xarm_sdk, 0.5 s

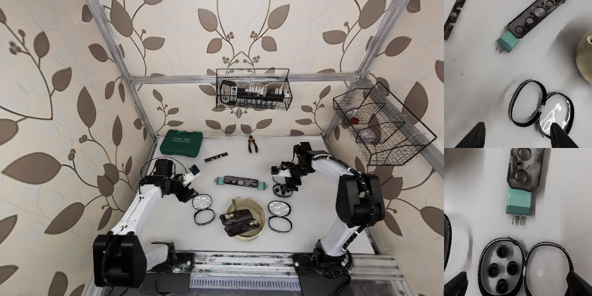R 343 -208 91, 14 43 -89, 99 -2 15, 93. L 266 218 150, 36 -48 -80, -79 -61 1, 62. Camera -145 48 887, 66 4 -75, 1 -100 -4
right.set_servo_cartesian([343.2, -207.6, 90.5, 170.6, -25.4, 92.8])
right.set_gripper_position(846)
left.set_servo_cartesian([266.2, 218.0, 150.2, 179.5, -37.2, -52.3])
left.set_gripper_position(567)

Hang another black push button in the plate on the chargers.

right.set_servo_cartesian([337.7, -206.6, 88.9, 172.1, -25.6, 92.7])
right.set_gripper_position(850)
left.set_servo_cartesian([266.3, 217.8, 150.2, 179.5, -37.2, -52.3])
left.set_gripper_position(575)
